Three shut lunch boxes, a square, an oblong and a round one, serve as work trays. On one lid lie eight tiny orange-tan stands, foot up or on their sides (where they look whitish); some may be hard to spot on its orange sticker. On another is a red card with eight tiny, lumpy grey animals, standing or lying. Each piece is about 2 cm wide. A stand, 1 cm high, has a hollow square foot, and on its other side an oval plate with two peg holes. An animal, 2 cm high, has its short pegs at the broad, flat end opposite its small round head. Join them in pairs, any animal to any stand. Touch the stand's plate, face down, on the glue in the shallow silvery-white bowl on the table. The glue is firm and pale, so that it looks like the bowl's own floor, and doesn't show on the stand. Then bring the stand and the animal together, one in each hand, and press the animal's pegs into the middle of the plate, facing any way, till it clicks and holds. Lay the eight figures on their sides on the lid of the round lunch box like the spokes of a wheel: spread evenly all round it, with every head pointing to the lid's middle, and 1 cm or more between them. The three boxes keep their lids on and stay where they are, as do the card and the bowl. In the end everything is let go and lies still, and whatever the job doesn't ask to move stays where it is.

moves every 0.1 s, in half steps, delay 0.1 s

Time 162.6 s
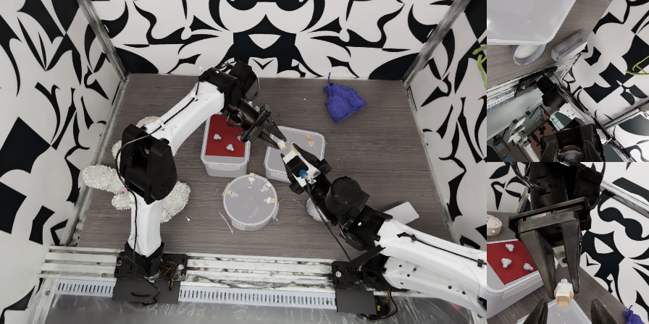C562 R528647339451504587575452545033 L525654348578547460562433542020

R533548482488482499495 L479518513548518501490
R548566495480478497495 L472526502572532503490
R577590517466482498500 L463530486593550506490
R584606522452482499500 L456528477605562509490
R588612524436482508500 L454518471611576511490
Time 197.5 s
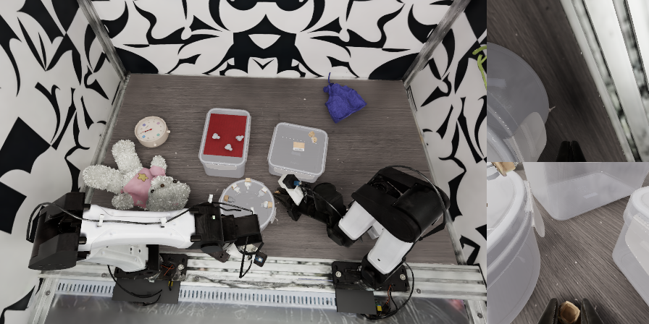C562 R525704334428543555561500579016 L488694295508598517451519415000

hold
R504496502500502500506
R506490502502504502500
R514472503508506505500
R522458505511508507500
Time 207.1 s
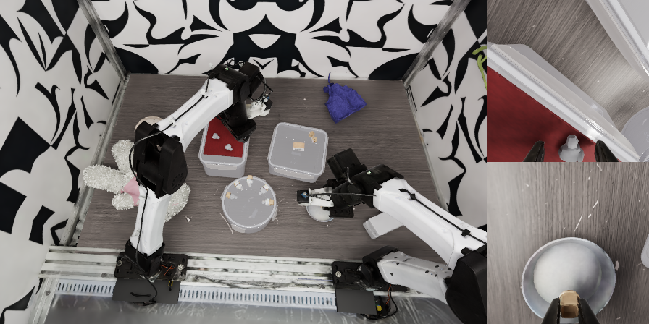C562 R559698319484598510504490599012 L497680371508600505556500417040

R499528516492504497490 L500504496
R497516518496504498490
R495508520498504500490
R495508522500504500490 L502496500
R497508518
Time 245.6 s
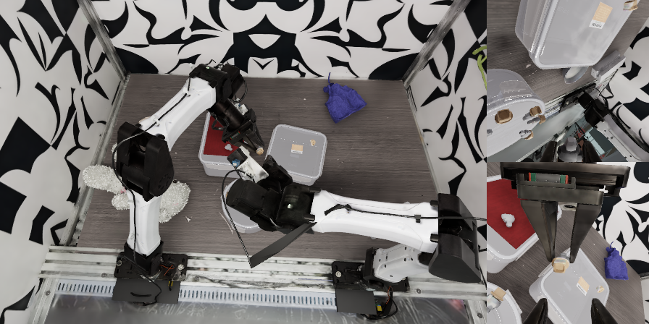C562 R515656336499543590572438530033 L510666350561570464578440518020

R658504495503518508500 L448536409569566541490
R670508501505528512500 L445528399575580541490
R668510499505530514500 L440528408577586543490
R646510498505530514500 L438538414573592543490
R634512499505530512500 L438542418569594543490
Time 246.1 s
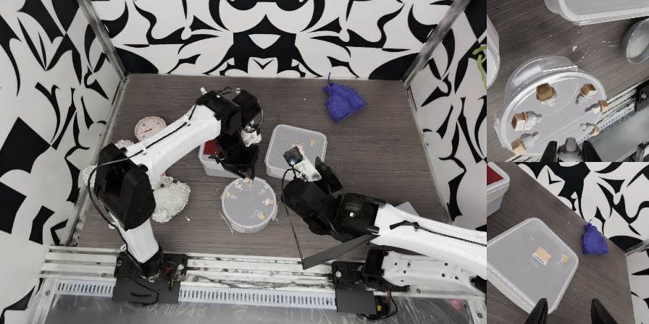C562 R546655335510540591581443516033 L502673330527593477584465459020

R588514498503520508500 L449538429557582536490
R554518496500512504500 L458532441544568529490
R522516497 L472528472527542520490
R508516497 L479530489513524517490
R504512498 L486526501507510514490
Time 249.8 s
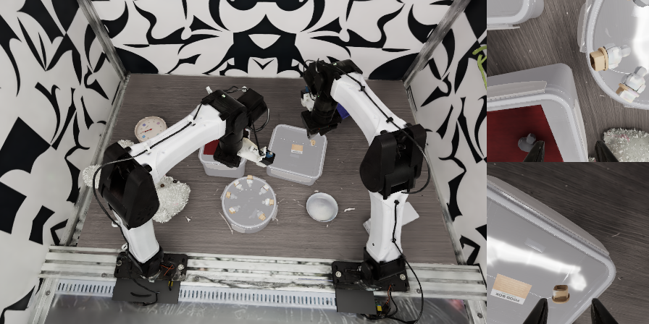C562 R556682372503600500596497527033 L491674350498599511461509409040

R494508476486498501500 L488492563501566510500
R495508478486498501500 L490508537495542508500
R495508482488498501500 L491508513492524507500
R495504486492498501500 L494500504494514502500
R497500492 L496490504498506500500
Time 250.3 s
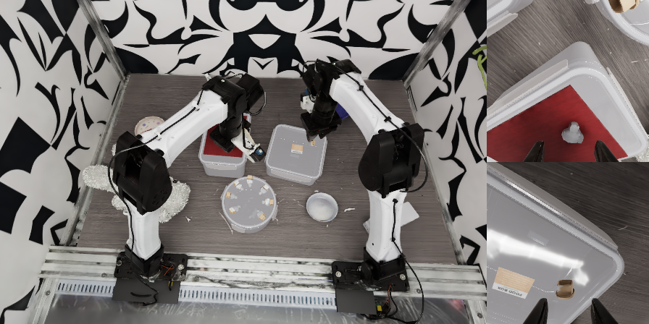C562 R555683370502600495596499528033 L489676361495599512432506427040

R498498496 L496488504
L496488504
L496490502
L496492502
L496496500
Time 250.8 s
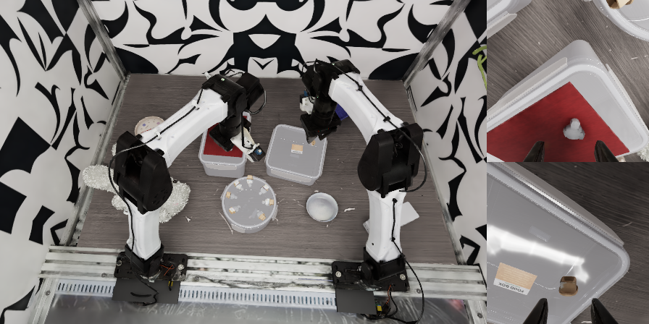C562 R555683369502600493596500528033 L489675361495599513430506428040

hold
hold
hold
hold
hold
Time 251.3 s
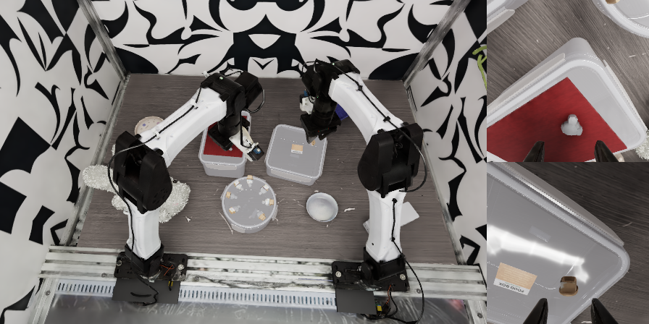C562 R555683369502600493596500528033 L489674361495599512431505428040

hold
hold
hold
R500502502500500500505
R498506502500500500505
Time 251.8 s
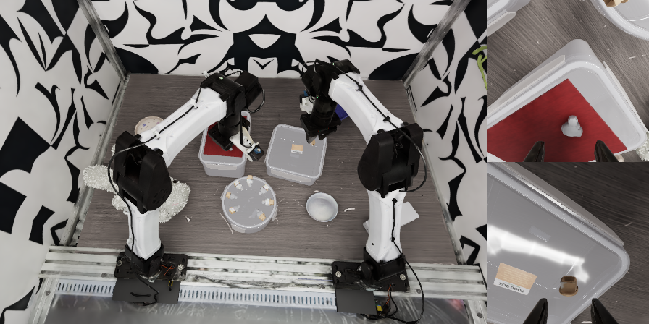C562 R555683369502600493596500528034 L489674361496599512431505428040

R500516500496500498500
R500526498494498496500
R500534496492498497500
R500538496490500497500
R502530496492500497500
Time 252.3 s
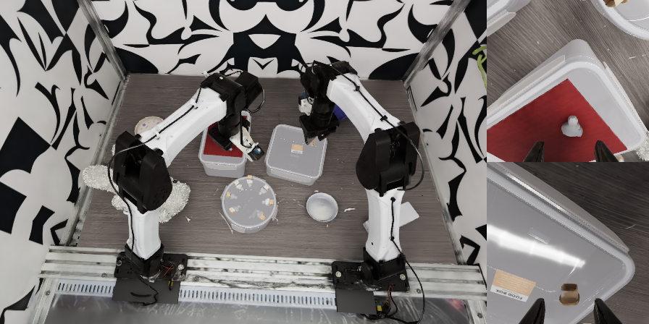C562 R555686369503600491596500529037 L489674361496599512431505428040

R504524494492500497500
R502514496
R502508496
R502506496
R504506494
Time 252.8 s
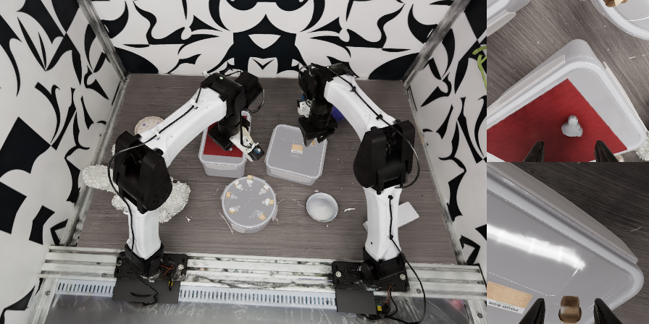C562 R555688369503599489596500529037 L489674361496599512431505428040

R504506494
R504506494
R502504494
R502504496
R502502496
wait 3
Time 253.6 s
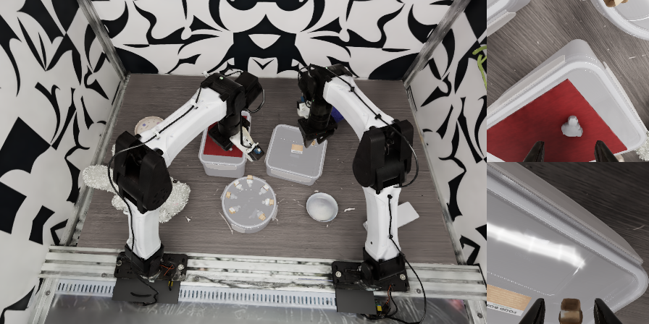C562 R555689369504599487596500529037 L489674361496599512431505428040

hold
R500500500502500500480
R500500500502500500480
R500500500502500500489
hold
hold
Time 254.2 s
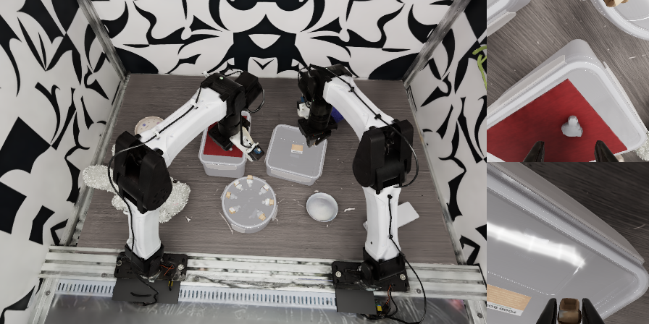C562 R555689368504599487596500529018 L489674361496599512431505428040

hold
R500498500502500500493
R500498502500500500493
R500498502500500500495
R500498502500500500495
R500498502500500500495
R500498502500500500505
hold
R497482512512500503500
R493466520523500508500
R488450529541500515500
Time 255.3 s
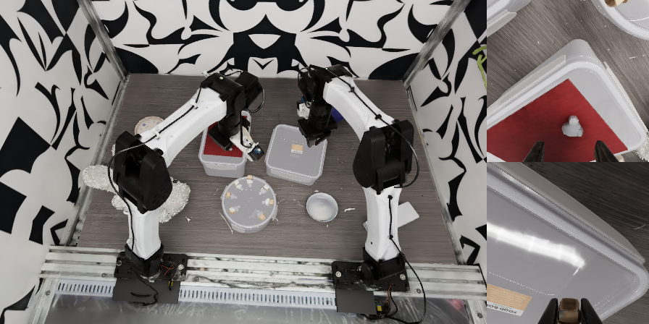C562 R555689369504599488596500529016 L489674361496599512431505428040

R482436533557498520500
R480440531568498523500
R476452534572496525500
R472468534572496525500
R470474538574494527500
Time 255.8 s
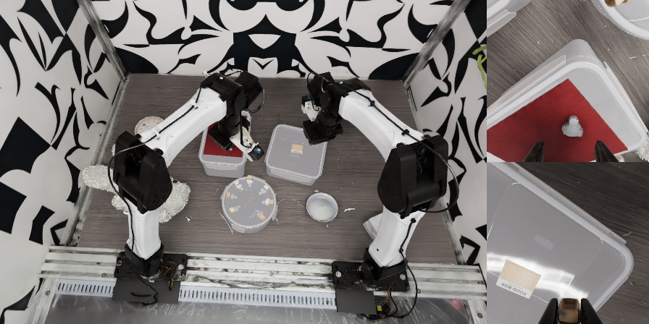C562 R554684367495599515595500530016 L489674361496599512431505428040

R469468540576494529500
R469454544580494529500
R465444546582494531500
R465440544582492531500
R467438540580492531500
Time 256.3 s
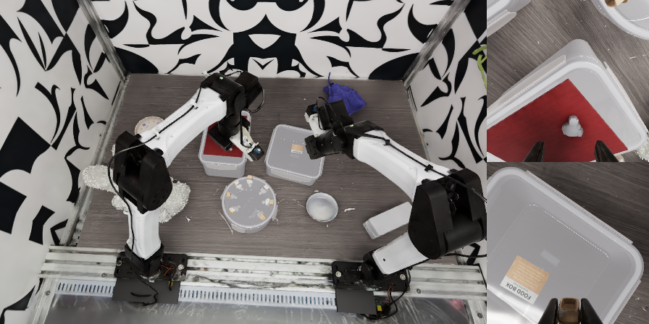C562 R553686364484587547595500532016 L489674361496599512431505428040

R466434536580492531500
R466428534578492531500
R466424532578490531500
R468420530576490531500
R468418526574490529500
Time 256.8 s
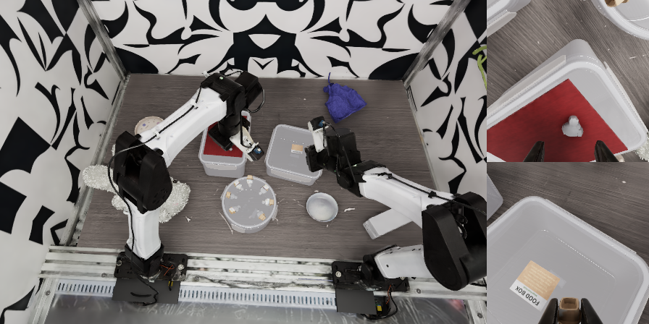C562 R551687364474564572594500534016 L489674361496599512431505428040

R469422520568490527500
R471428514562492524500
R477458510545492517500
R482486505529494512500
R489490509519496509500
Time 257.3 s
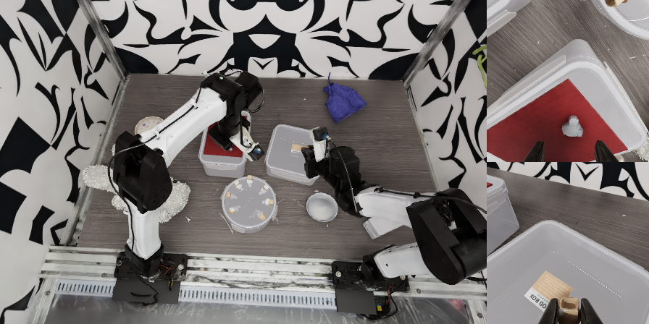C562 R548687364466543584593500538016 L489674361496599512431505428040

R489484509515496507500
R490484507512496505500
R490490503508496503500
R492492503508496503500
R492496501506496502500
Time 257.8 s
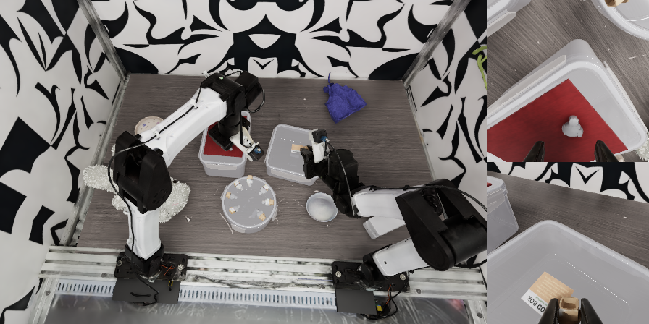C562 R548688365465540585593500538016 L489674361496599512431505428040

R492496501506496502500
R494496498504496502500
R494496498
R494496498
R494496498504496502514
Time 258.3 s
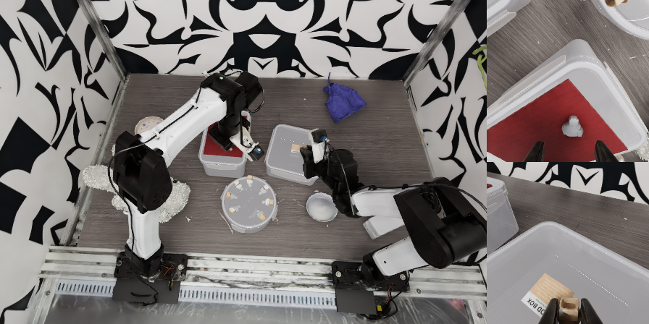C562 R547688365465539585593500538016 L489674361496599512431505428040

R494496498504496502512
R494496498504496502508
R496496496
R496496498
R498498498
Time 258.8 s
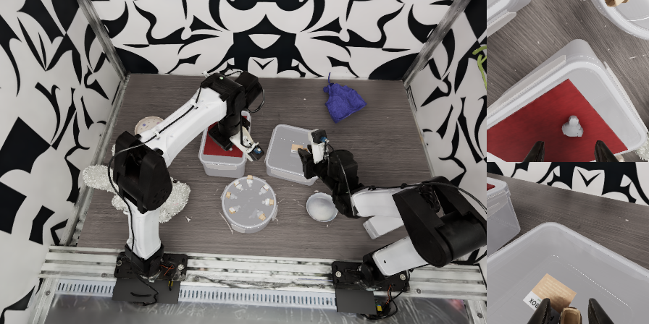C562 R547688365464538585592500539028 L489674361496599512431505428040

hold
hold
R502492498498500500500
R504488494496502498500
R507478487490502497500
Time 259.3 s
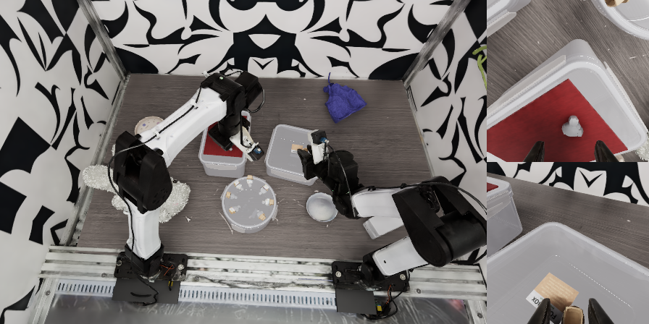C562 R547688364463538585592500540028 L489674361496599512431505428040

R509468483484502495500
R509472489473502490500
R508484493463504486500
R507506491450504479500
R511524481440504476500
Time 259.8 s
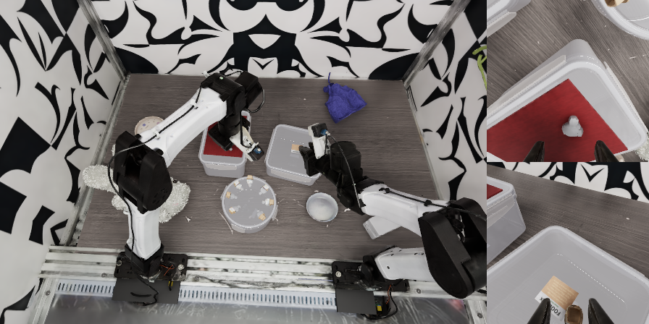C562 R547682363465548580592500540028 L489674361496599512431505428040

R514524475436504474500
R518524473432506473500
R520528469428506469500
R524526464426506467500
R525522460423506465500
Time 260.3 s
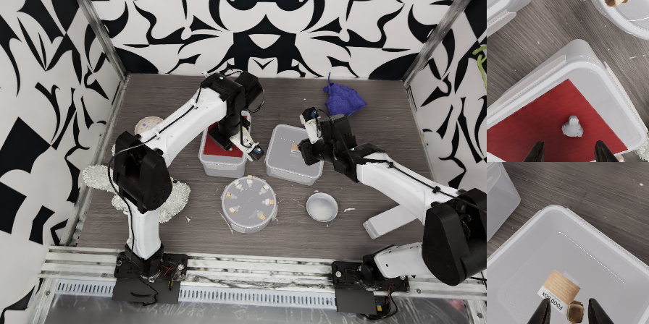C562 R546682364473576559591501541028 L489674361496599512431505428040

R527516456421506465500
R527512456423506465500
R527508454423506463500
R524504462436506468500
R518500473446506472500
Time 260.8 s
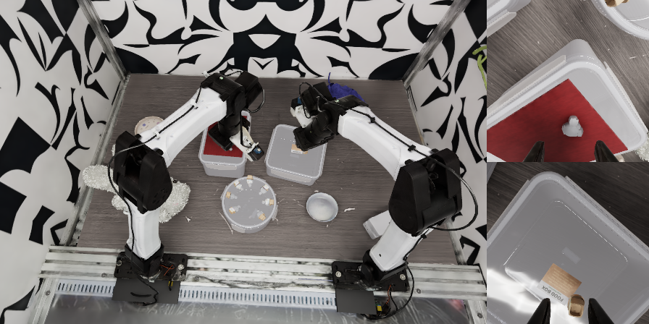C562 R545683366487596524592503540028 L489674361496599512431505428040

R520498473462506478500
R519494479475506484500
R522494472483506487500
R519492479487506489500
R517494483491504491500
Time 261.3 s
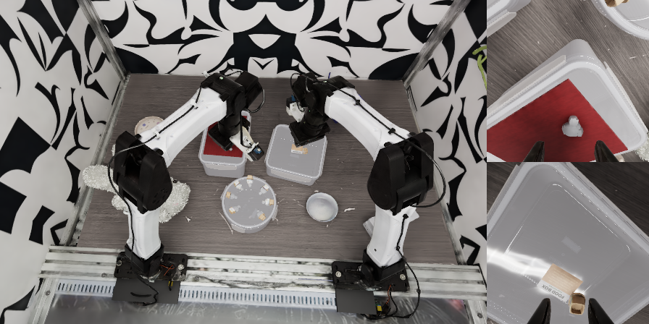C562 R545683366494600508592502539028 L489674361496599512431505428040

R515494487493504492500
R513494487493504492500
R513494489493504492500
R511494491496504494500
R508496493
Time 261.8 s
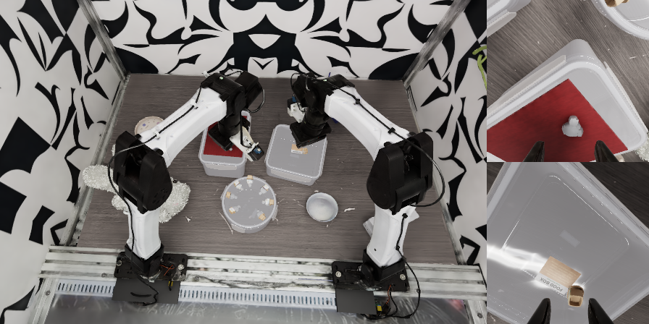C562 R546683365496600506592501538028 L489674361496599512431505428040

R506500494
R504498498
hold
hold
hold
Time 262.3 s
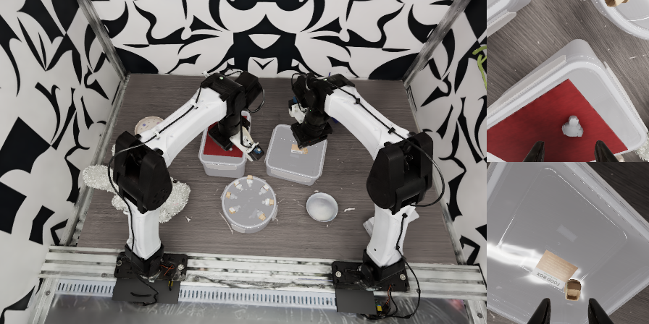C562 R547683364498600504593500537028 L489674361496599512431505428040

hold
R500498502502506502500
R502498502502512502500
R506500496502520502500
R509500491502526502500
R511498489502522502500
R510490493504516502500
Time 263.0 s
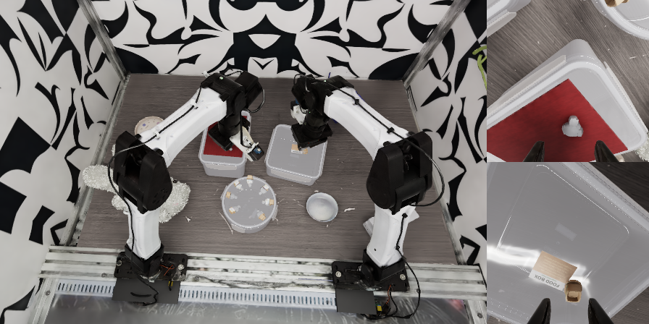C562 R547684362499600502596500529028 L489674361496599512431505428040

R506482500506510504500
R504482502506506504500
R504484500506502504500
R502486500506502504500
R502486500506502504500
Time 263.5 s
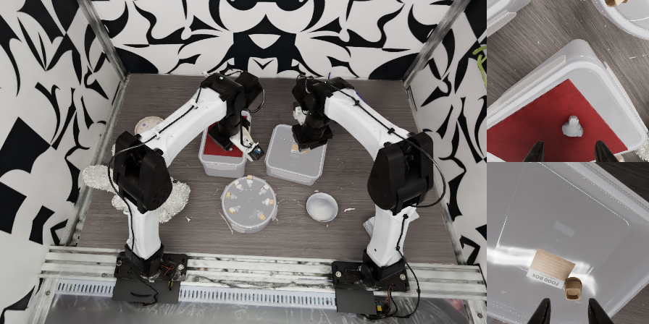C562 R548684362499600502597500525028 L489674361496599512431505428040

R502486502
R502492502
hold
hold
hold
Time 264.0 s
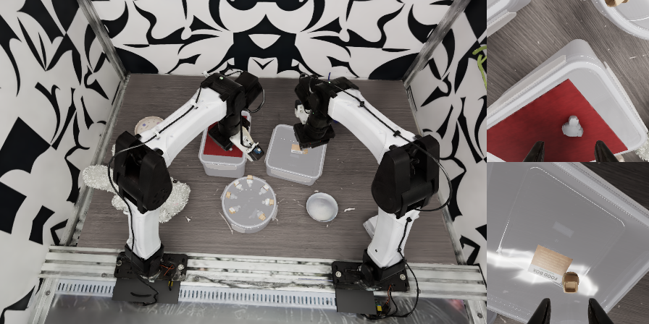C562 R548682362498600505597501524028 L489674361496599512431505428040

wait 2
R500504500498500498506
R500508500498500498506
R502518500494500496500
R502528500492500497500
R500536500490500495500
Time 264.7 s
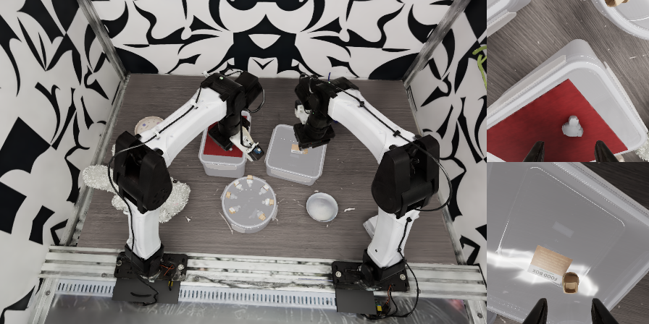C562 R548683362498600505597501524033 L489674361496599512431505428040

R502544500488500495500
R500542500488500495500
R500534500490500497500
R500524500492500497500
R500518500494500498500
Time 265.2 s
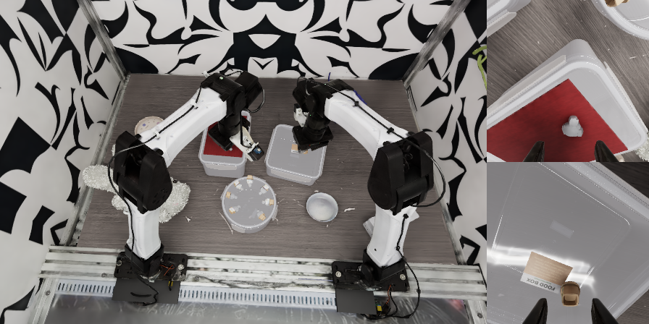C562 R548686362499600501597500524033 L489674361496599512431505428040

R500518502
R500518502
R500518502494500496500
R500514502
R500506500
hold
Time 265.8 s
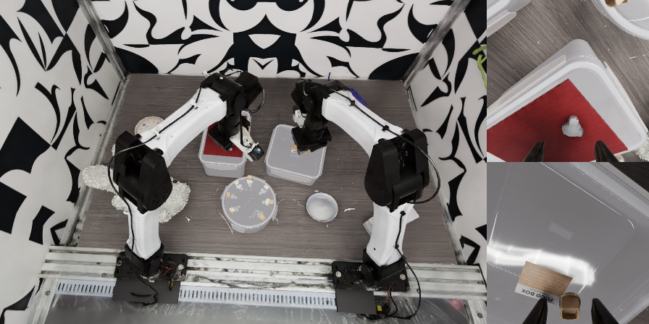C562 R548689362500600499597500524033 L489674361496599512431505428040

R500496498
R500496498
hold
hold
hold
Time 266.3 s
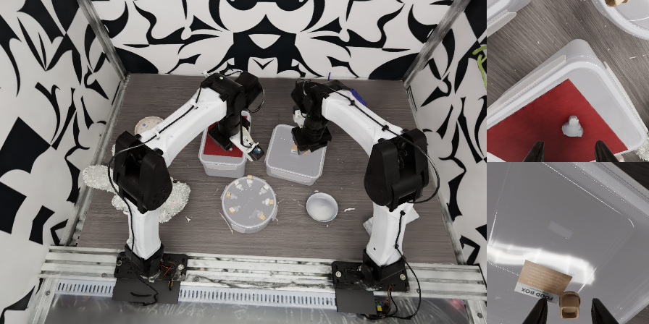C562 R548689362501600498597500524033 L489674361496599512431505428040

hold
R500498500502500500467 L500502500
R500498500502500500467 L500504500
R500498502502500500486 L498512500498500502500
R502500500502500500489 L498518500496500504500
R500488500506512504489 L498526500492500505500
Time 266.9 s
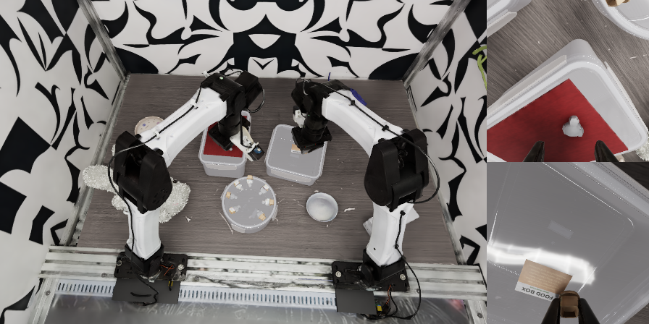C562 R548689362500600499597500524012 L489674361496599512431505428040

R500476498510524505489 L496532500492500507500
R504446476521556515490 L496530500492500507500
R509418453532584522490 L496524500494500504500
R515416427534610530490 L496518500
R517428421535624538490 L494514500
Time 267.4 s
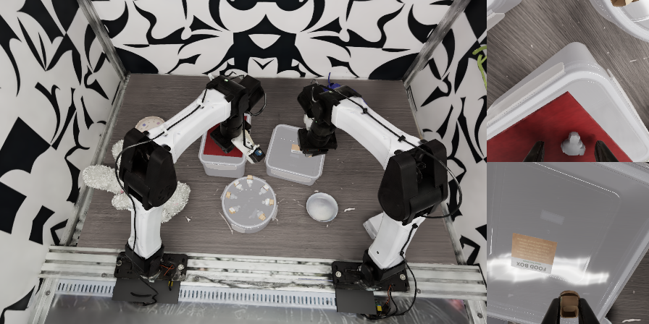C562 R552680353496599510599505490012 L489679361493599508430501428040

R516480415523632541490 L494510498
R512520413511634543490 L494510498
R512566413499632540490 L494510496
R512592415490628535490 L494510496
R511610425479606519490 L494510496
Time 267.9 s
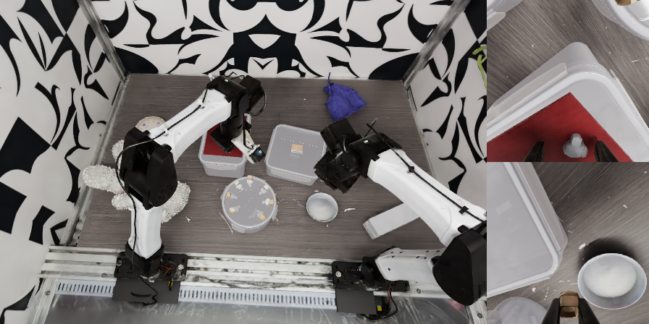C562 R558684332491598520567520428012 L489679362493599508431501428040

R508616435470584506490 L494508498
R500588466474554500490 L496504498
R497564482480532497490
R494536498488516497490
R494526500490508497490
